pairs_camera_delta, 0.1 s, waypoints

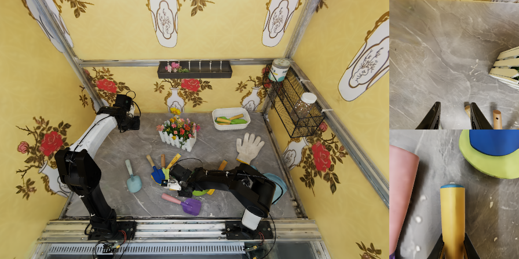R -65 303 847, -29 45 85, 6 -87 48, 21. L -326 -17 895, -1 20 98, 100 -6 2, 35. Camera 862, -2 -64 -77

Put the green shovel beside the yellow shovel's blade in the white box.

R: position x=+8 y=-47 z=-36 rotation rx=-0.3 ry=+0.3 rz=-0.3 grip=-21 | L: position x=+0 y=+0 z=+1 rotation rx=-0.1 ry=-0.2 rz=+0.0 grip=+2
